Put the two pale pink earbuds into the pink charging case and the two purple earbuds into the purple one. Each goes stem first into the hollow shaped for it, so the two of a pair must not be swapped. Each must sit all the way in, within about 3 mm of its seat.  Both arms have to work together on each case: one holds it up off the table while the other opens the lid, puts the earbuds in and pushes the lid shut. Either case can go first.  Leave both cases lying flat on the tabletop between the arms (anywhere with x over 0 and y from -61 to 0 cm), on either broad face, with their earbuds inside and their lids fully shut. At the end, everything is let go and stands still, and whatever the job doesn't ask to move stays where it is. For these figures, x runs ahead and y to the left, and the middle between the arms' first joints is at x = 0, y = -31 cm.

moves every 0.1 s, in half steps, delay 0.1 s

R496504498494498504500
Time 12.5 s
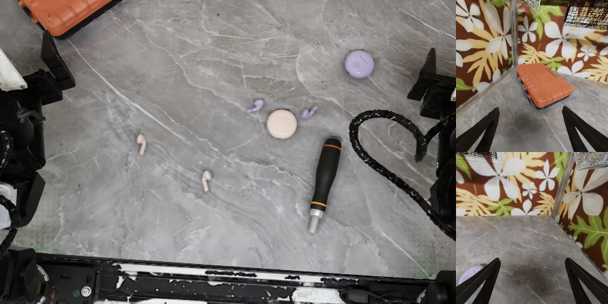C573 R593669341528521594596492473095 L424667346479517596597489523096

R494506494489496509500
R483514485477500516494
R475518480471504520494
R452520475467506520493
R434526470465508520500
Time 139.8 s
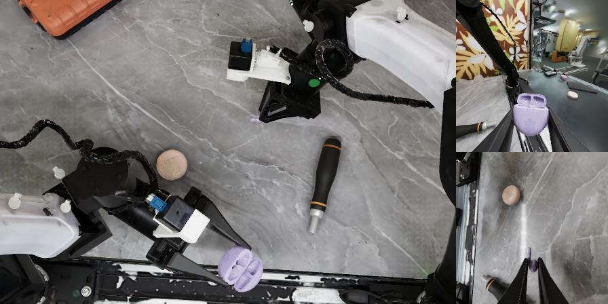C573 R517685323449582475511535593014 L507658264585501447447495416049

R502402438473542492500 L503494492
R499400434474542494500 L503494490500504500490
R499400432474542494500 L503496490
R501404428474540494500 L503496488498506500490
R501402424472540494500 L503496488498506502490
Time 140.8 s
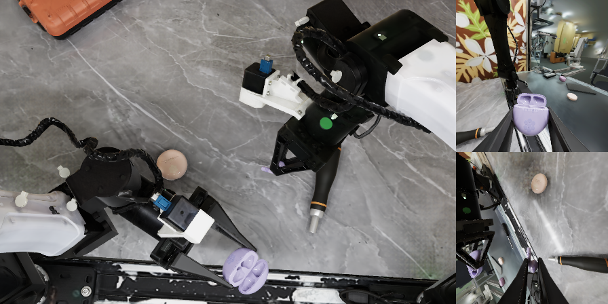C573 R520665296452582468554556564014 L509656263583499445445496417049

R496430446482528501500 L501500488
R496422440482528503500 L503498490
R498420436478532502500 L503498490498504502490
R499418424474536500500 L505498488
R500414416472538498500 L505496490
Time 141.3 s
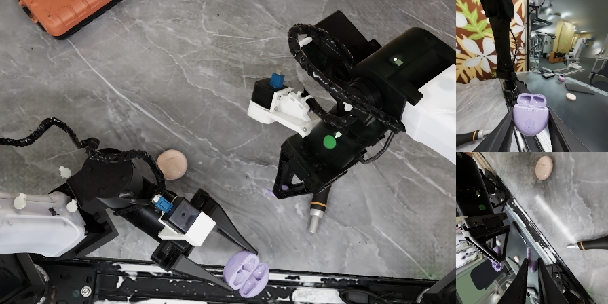C573 R520658286453581465566559547014 L509655262582499443444496418049

R500416418470540498500 L505498488
R500420420468540496500 L505498490496504502490
R501424424468540496500 L505496490
R501428426468540494500 L505496490
R501430430468540496500 L505498490
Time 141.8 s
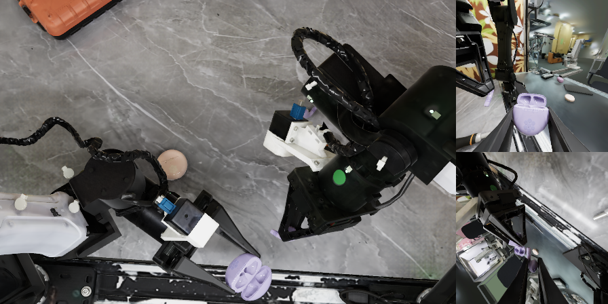C573 R520648271452578461578559522014 L509654261582498442442495419049

R499432434468540496500 L503498490
R500436440466538496500 L503498490498504502490
R500440444466538496500 L505496490
R499446450466536496500 L505496492
R499448454468534498500 L503498490
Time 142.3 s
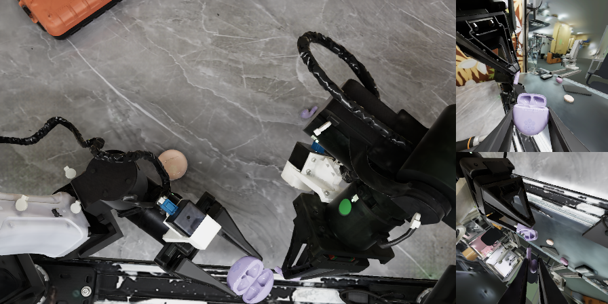C573 R520642259451575456585553495014 L510653260581498441441495419049

R497452462468532500500 L501500492498504502490
R494454468468532500500 L501500490
R493462478472530502500 L501500492
R493468484474526502500 L503500492
R490478497484518507500 L503500492
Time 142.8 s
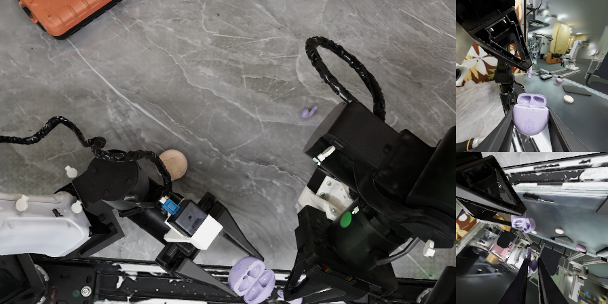C573 R520641253450571451586541470014 L510653260580498441441495420049

R486482503493512513500 L503502492
R484484507497506514500 L502502496
R486478505501504516500
R486476505501504516500
R488478507503504516500
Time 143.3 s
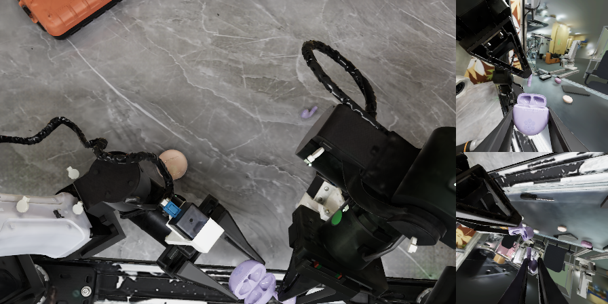C573 R519643253450570449586536464014 L510653259580498440440495421049

R488480507501504516500
R488478507501504516500
R488476507503504516500
R488474507503502516500
R490472505503502516500
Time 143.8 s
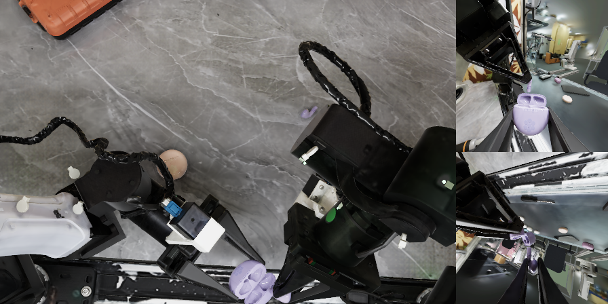C573 R518645254449569449586536464014 L510653259580498440440494421049

R492472503503502516500
R494470502503502516500
R494468502503502516500
R494468502503502516500
R494468502503502516500
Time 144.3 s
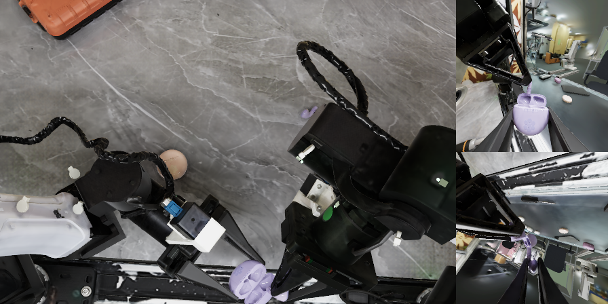C573 R517646255449569449586536463014 L510653259580498440440494421049

R496470500505502514500
R498474498505502512500
R498480500503502508500
R496488500
R496494502
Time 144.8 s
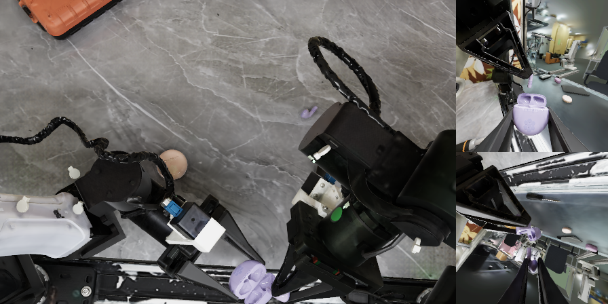C573 R517643254444566450583542463014 L510653259580498440440494421049

R496496502
hold
hold
hold
hold
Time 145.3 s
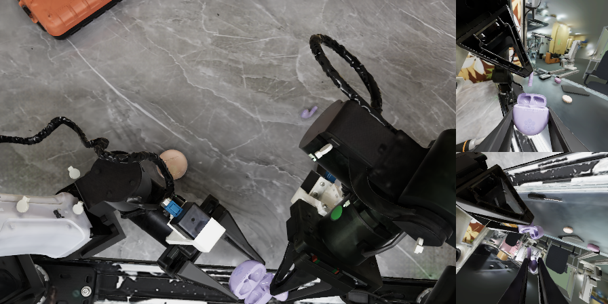C573 R516642255443566451582543462014 L510653259580498440440494421049

R498508506502498506500
R497514510503498512500
R495520512505498516500
R498522506503498512500
R498518502503496510500
R496516504503496508500
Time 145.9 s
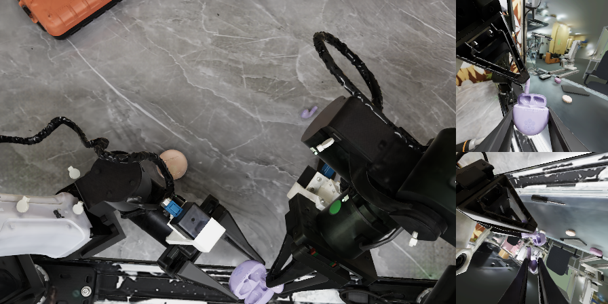C573 R515644257440564452580547462014 L510653259580498440440494421049

R496518504
R498520502
R498520500
R500520498
R502518498
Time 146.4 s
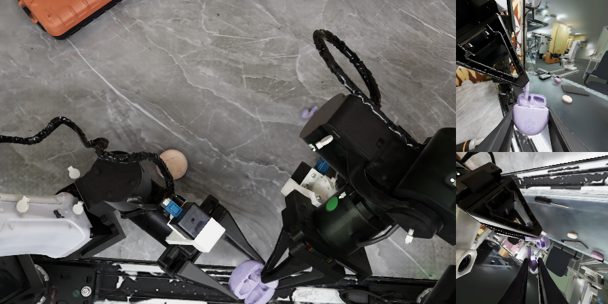C573 R514644258438562453578550463014 L510653259580498440440494421049

R504516496
R504516496
R506516496
R504514496
R502508498
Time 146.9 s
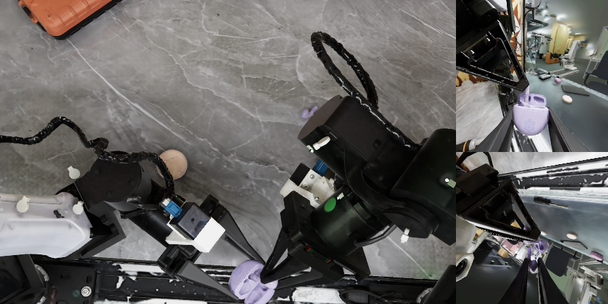C573 R514646258438562452579550464014 L510653259580498440440494421049

hold
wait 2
R500502502500502498500
R498504502498504496500
R496508504
R496510504
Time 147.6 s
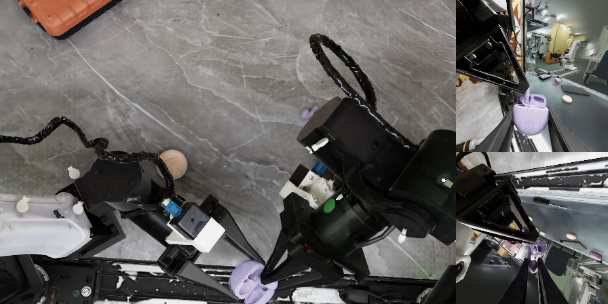C573 R514647258439562452579550464014 L510653259580498440440494421049

R494512506
R494510506
R492510507504502502500
R492510507507502508500
R490508505513502513500
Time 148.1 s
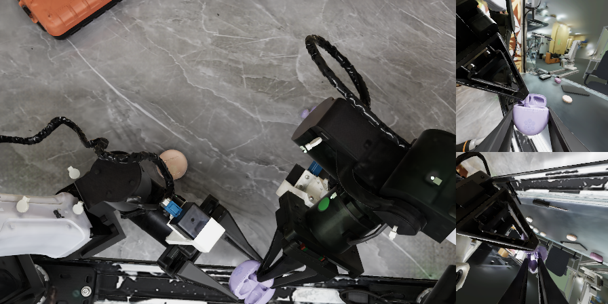C573 R513649259438562451579550464014 L510653259580498439439494421049

R488502505517502517500
R490502507517504515500
R491502509517504513500
R493504511513504507500
R495506512510504503500
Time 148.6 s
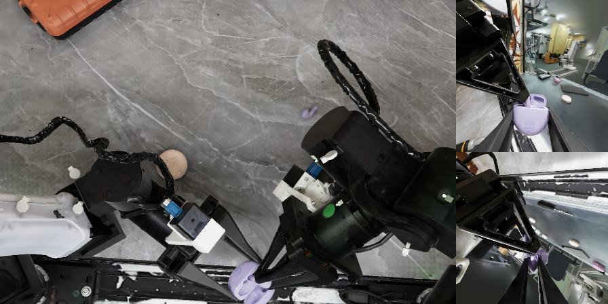C573 R512650258432559455573559467014 L510653259579498439439493421049

R495506510508504499500
R497506508506504498500
R498504506506504498500
R498504506504502498500
R498504504
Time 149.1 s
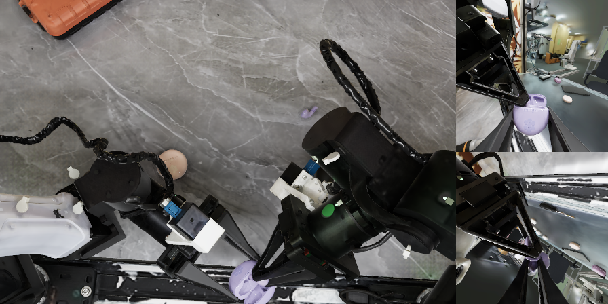C573 R512650259431558457572561468014 L510653259580498439439494421049

R498502504
R498502504
R498502504
R500502504
R500500504
hold
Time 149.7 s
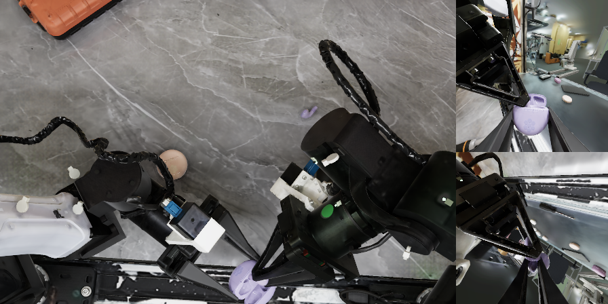C573 R511650259432559457573561468014 L510653259580498439439494421049

R498498502502502500514
R498498504502502500507
R500496502
R506496498
R508484493
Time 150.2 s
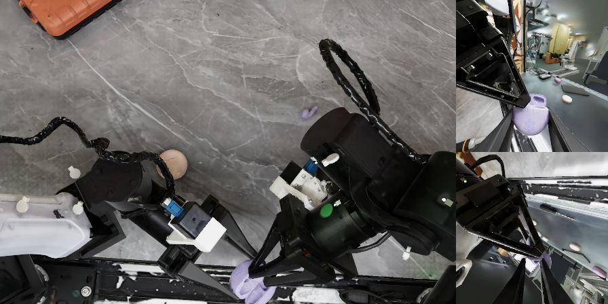C573 R511650260431559458572561468021 L511654259580499440440493420049

R513474489
R519476491511502489500 L498498504498496500490
R524480492521504481500 L499498510496490502490
R526488500530508474508 L493500521494488504490
R533498510534512472508 L488502531493484509490
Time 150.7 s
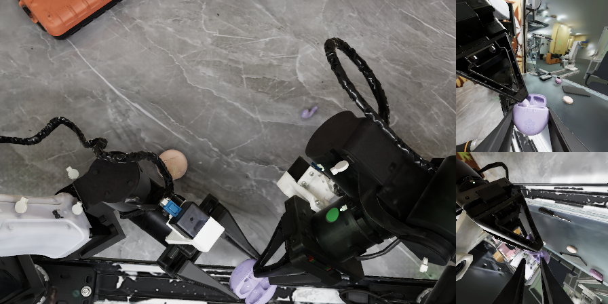C573 R512647260433566466575561473022 L511652259580497440440495420049

R537508519534514468509 L483506543491484511490
R544518523532516466500 L480506556491482509490
R544522529532516466506 L480506565491484509490
R537512540534516474500 L478510566489486511490
R534510550537516477506 L479504572489488509490
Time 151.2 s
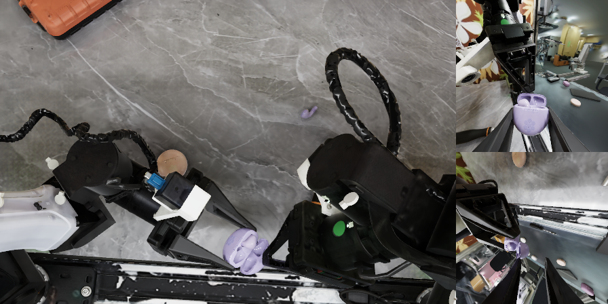C573 R517648264443581485582554481034 L509650268586496450449494414049

R530510558537518481500 L481498575491488509490
R528512564537518481506 L483494579490488507490
R527516570537518483500 L484498581490488507490
R527524578537520483500 L486504583487488509490
R526532586535520482500 L486502585487488509490
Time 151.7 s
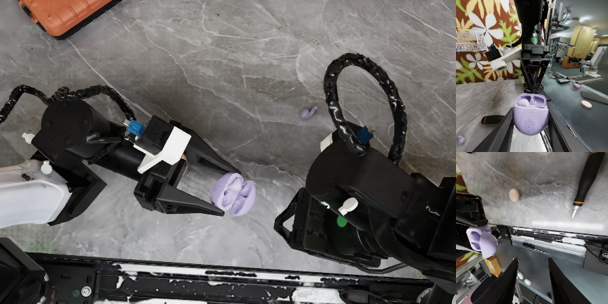C573 R523652275456589513587545482043 L505647286592496461461492408049

R526538590533522482500 L488498583488490507490
R522538593533522482500 L489498579488490505490
R515530569525516486500 L492506557488492505490
R513528571525518488500 L494506553488492505490
R513530575525520488500 L492504555490492505490
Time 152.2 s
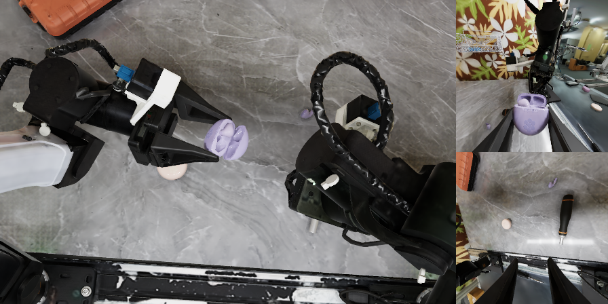C573 R528659290471589534590538477043 L503644301595495468468491406049

R513528569521518489500 L494504555490490505490
R515532571519520487500 L494506557488490505490
R515534575521522487500 L496508556486490505490
R515532567517520487500 L496512552486490505490
R517538567517522483500 L496510554488488505490
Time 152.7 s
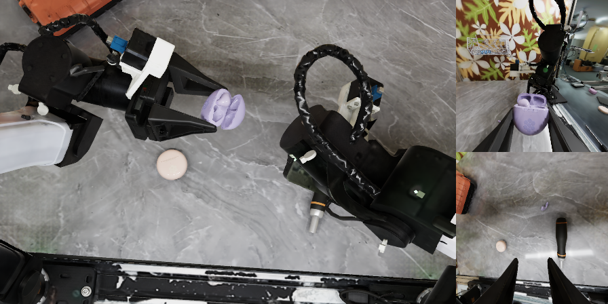C573 R531666303485587547590532469043 L502642310596495473473491404049

R517538573519524483500 L496508552488488503490
R516532561517520485500 L497510548488488503490
R520538563515524483500 L498512552486486503490
R522540565515528479500 L498510554486486503490
R518532553511524483500 L497510546488486503490
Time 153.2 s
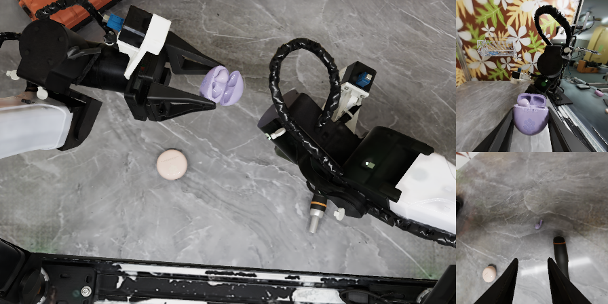C573 R533674314502583555589523461043 L501640317597494477477492403049

R518530551513526481500 L497512546486486503490
R512518555515528483500 L497516544486484503490
R509512549513524487500 L499516542486486503490
R515518541511526481500 L499516542484486503490
R518516533509526479500 L499518538484486503490
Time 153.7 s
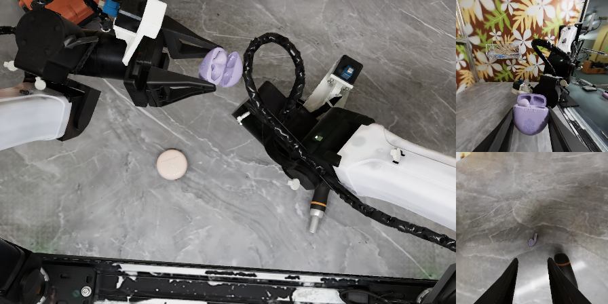C573 R536682322522580556585512449043 L501638322598493482481493402049

R516516531507524479500 L499518538484486503490
R517518521504522478500 L498520534484486503490
R517514513503520480500 L498520532486486503490
R515512509501518480500 L498522530486488503490
R517512507501516482500 L498522528486488503490
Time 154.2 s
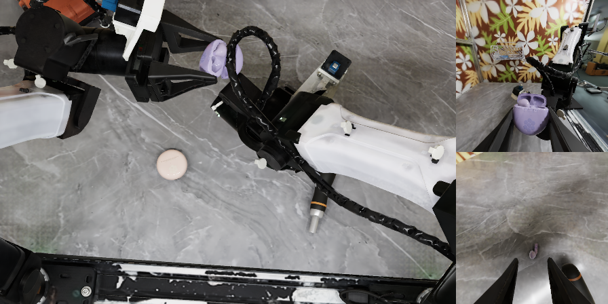C573 R536686328537575555580505440043 L501637324599492485485493401049

R512510503499512484500 L498522526486490503490
R508510501499510484500 L498524524486490503490
R504508502497508486500 L498524522486490505490
R504506498497504488500 L497524520486490505490
R510504495497504490500 L497522516488492505490
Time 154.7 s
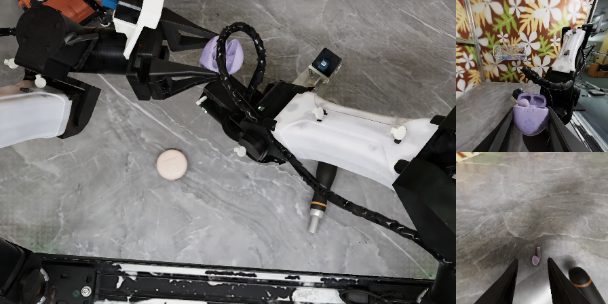C573 R536689330544572554576501435043 L501638325599492488488491401049

R512500493497502492500 L497518510490496503490
R510500493497502492500 L498514504494498502490
R510500493497502492500 L498510500
R510500493497502492500 L500504496
R506500496498502494500 L500500496
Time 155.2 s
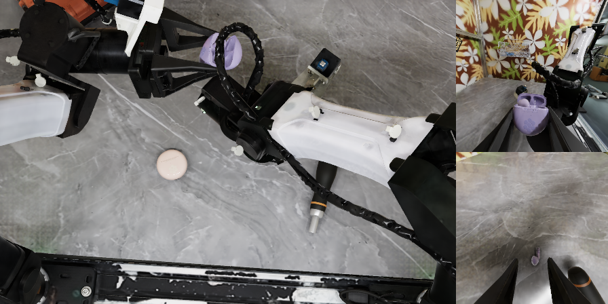C573 R536689330546571553576500435043 L501641328599493492491486401049

R504500498 L500498496
L500496496
L500496496
L500496496
L500496496
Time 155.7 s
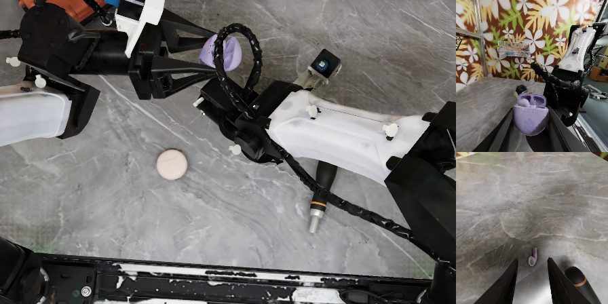C573 R537689329548571552575497434043 L501641327599493492491486401049

L500496498
L500494498
L500494498
R500512500500498500496 L500494498
R500522498 L500494498
R502530496500496502489 L500494498
R504536494500496500491 L500496498
R505528492498496500495 L500496498
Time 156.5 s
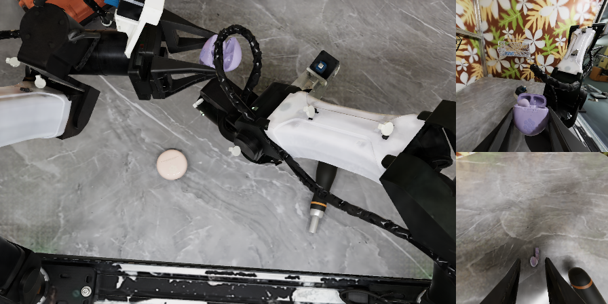C573 R537691329547571553575499434034 L501641327599493492491486401049

R502526496
R502524496
R504528496
R506530494
R506528494
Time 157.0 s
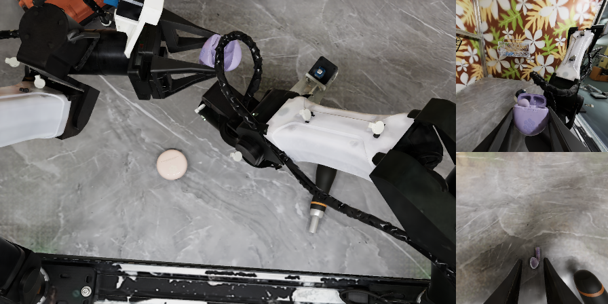C573 R537694329546571553576500434031 L501641327599493492491486401049

R506524494
R506520494
R506518494
R508514493
R507514491
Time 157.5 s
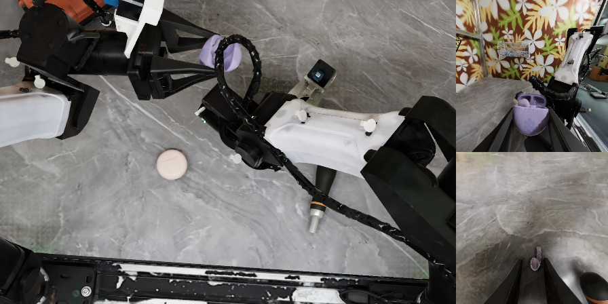C573 R536696330546571554576500435031 L501641327599493492491486401049

R507512491
R509512491
R506510494
R504506496
R502506496
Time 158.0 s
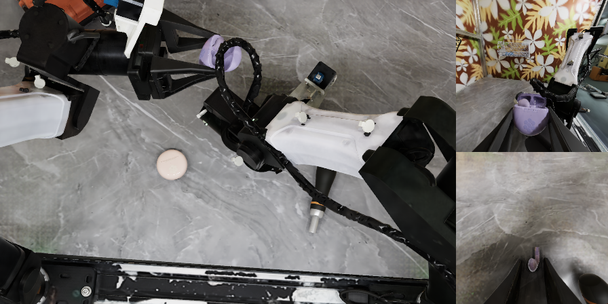C573 R537697329547570554576499435031 L501641327599493492491486401049

R502506496
R502506494
R502506494
R502506494
R502506494
R502506494
R502506494
R502506494
R502504498496500500494
R502502500496500500494
R502502500496500500481
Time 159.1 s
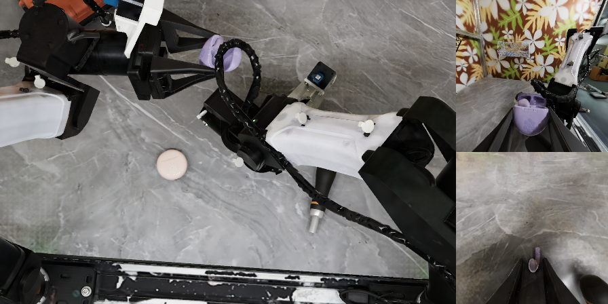C573 R537697329547570554576499436029 L501641327599493492491486401049

R502502498496500500483
R500502496496500500491
R502502496496500500495
R502502496496500500495
R502502496496500500495
R500492496496500500504
R500482496
R500462496
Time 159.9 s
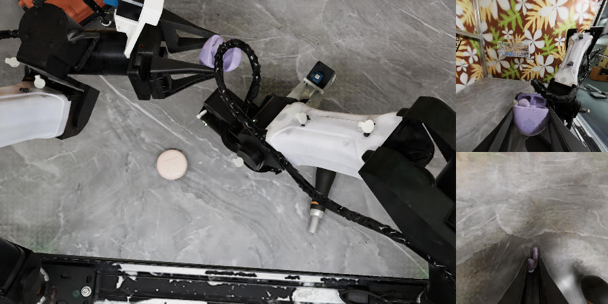C573 R537697329546570555577499436014 L501641327599493492491486401049

R500442498
R494424502500484498500
R489406511506470498500 L500500500
R488390507508456493500 L502502500
R496388496503452488500 L504504500
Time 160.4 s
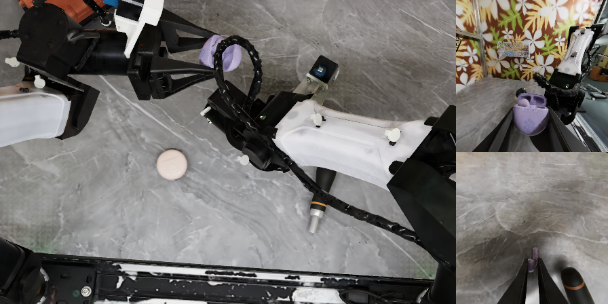C573 R538691326544573552582492443014 L501641327599493492491486401049

R491388491503452486500 L506506498502502500490
R489388485503456486500 L506508500
R491404485503464488500 L506508500
R493404484503468488500 L510512499
R491400485505470490500 L514514497
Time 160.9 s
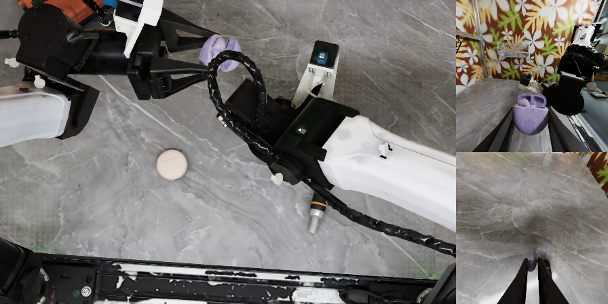C573 R538674322534573559593483468014 L501640327599493491491488401049

R485396487508472493500 L516516497
R479382491510472497500 L518518497
R479378489510470495500 L520520497
R481384491508472495500 L520522499
R479384489508472495500 L522526496498496500490
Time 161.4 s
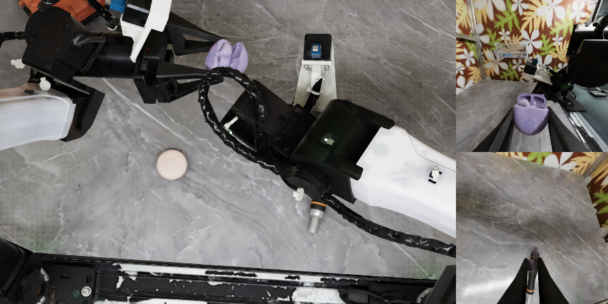C573 R536659317527573562596476487014 L503640325599492489489490401049

R477384488508472493500 L524530496
R477390488508472495500 L524532494
R475388488508470495500 L525534490496498502490
R475386488506468496500 L529536486496498504490
R478402494508474497500 L523538490494498504490
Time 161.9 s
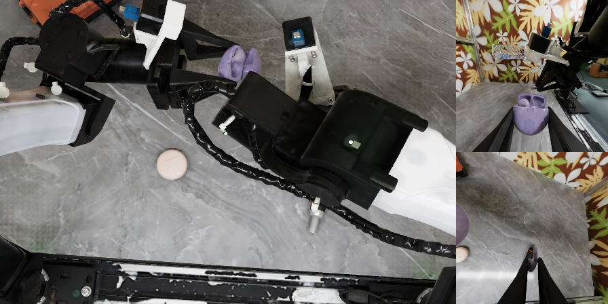C573 R532644314519574564595470507014 L507640323599491488488493401049

R472412496506470498500 L527540486494498504490
R470426498504468494500 L527542486492498505490
R468436500506474498500 L523542488490498505490
R466448506506476498500 L519538489492498505490
R469462510506476498500 L515536491494498504490
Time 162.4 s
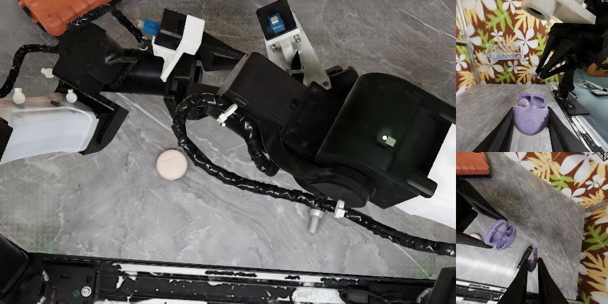C573 R527632312510576564590466526014 L512641319599491486486494401049

R473466512506448472500 L512534493494500504490
R479466513506422445500 L510532495494500504490
R483464513507400425500 L506532500492498507490
R485464515508388415500 L504528500494498504490
R485464515508382409500 L504528500494498504490
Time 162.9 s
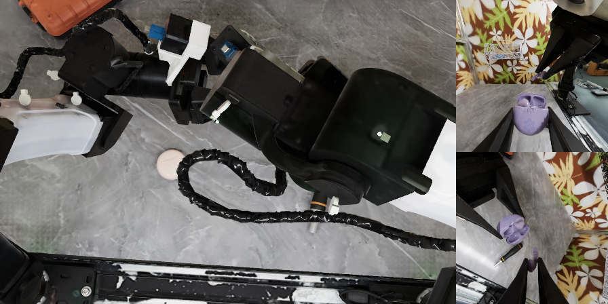C573 R525632312508577563559445560014 L513642318599491486485494401049

R485464515508378407500 L504528500492498505490
R485464515506376405500 L504526500492498505490
R485464515508376405500 L502520500494498504490
R485464515508376405500 L500510502
R485464515508376405500 L500504502
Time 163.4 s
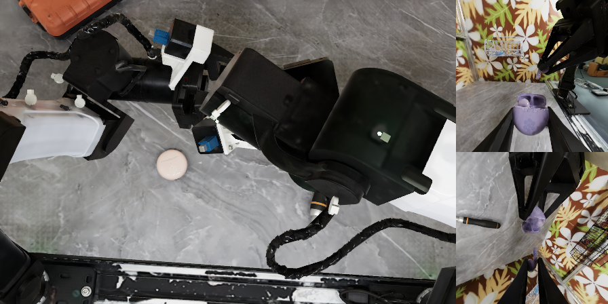C573 R523632312506577563465442574014 L514645318599492487486492401049

R479474515510412435500
R475482516512446465500
R471486518513474489500
R473488516512488499500
R475490516512494503500
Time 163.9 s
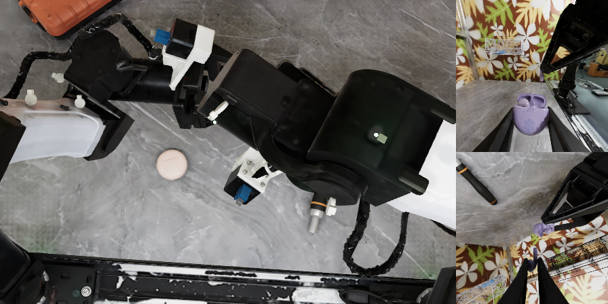C573 R522633312505577563420465548014 L514646318599493487487491401049

R475490516513498507500
R475492514513500507500
R477490514513500509500
R477490514513500509500
R479488515513502509500
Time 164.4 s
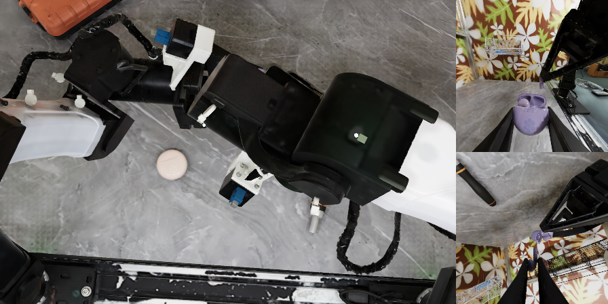C573 R520635312505577563418467546014 L514646318599493487487490401049

R481482515513502509500
R483480513513502509500
R485478513513502509500
R485478513513502511500
R485478513513502511500
